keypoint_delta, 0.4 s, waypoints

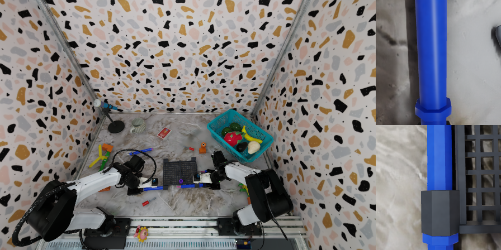R 100 875 310, -49 87 -4, -8 0 100, 16. L -234 867 283, 20 98 1, 8 -1 -100, 15. Camera 889, 1 76 64, 100 -1 0

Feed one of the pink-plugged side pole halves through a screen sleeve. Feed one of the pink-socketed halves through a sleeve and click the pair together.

R503496500499500517501500485 L522498501503499515506499484
